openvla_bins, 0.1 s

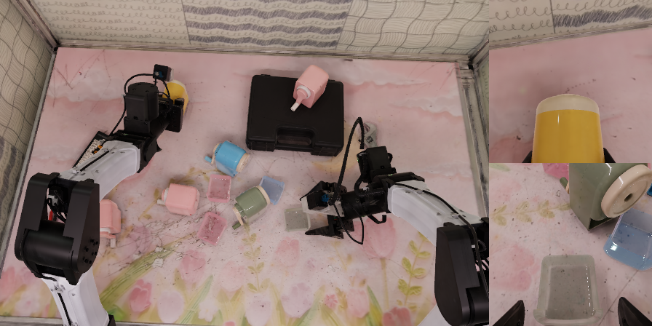R 146 119 887, -78 29 55, -9 -93 36, 75. L -178 -151 957, 17 -52 84, 97 21 -7, 47. Camera 911, 0 -35 -94

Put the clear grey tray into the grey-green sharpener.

128 128 130 128 128 128 206 128 128 128 128 128 128 2
